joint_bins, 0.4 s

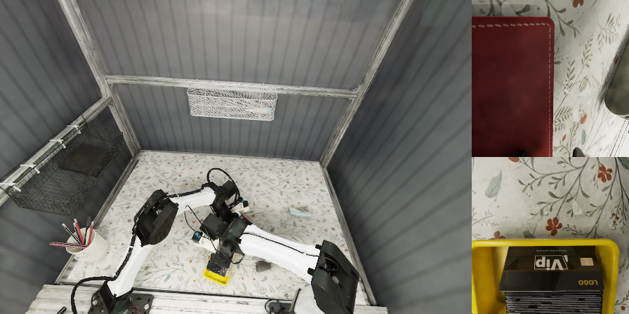R joints 60 90 65 -52 -2 -13, 153 -23 95, 7 22 -97, 96 -28 1, 91. L joints -41 134 101 -52 45 -1, 271 -83 28, -42 -57 -71, -49 -51 71, 29. Camera -78 -69 843, 70 1 -71, 5 -100 3

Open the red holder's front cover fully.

128 127 127 129 128 129 245 128 129 129 127 127 128 81
